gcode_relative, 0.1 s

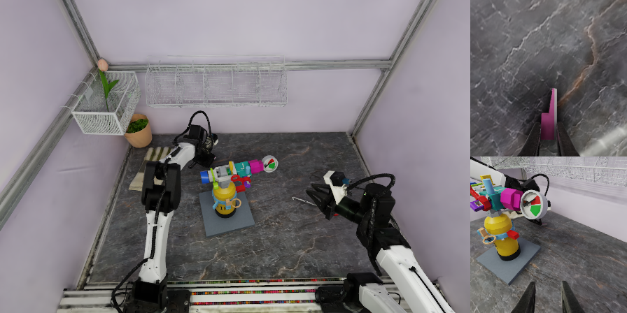R 271 -189 240, 70 67 -24, 70 -72 0, 28. L 560 172 27, 39 -26 -88, -54 -84 1, 15. Camera -110 67 878, 63 -2 -77, -2 -100 0

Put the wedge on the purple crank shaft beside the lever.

T1 G91 G1 X0.0 Y0.0 Z0.0 A0.0 B0.0 C0.0 S27.8
T2 G91 G1 X-0.5 Y0.2 Z-0.8 A0.0 B0.1 C0.0 S0.0
